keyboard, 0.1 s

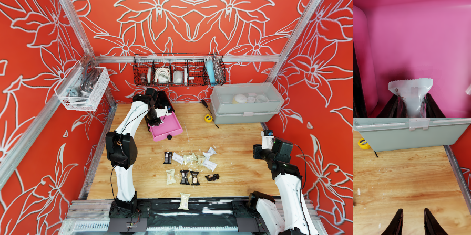R 429 714 387, 7 64 76, 100 0 -9, 31. L -125 707 555, 14 96 25, 34 19 -92, 34. Camera 874, 0 77 64, 100 1 0

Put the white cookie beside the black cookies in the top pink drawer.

R> x1 L> x1
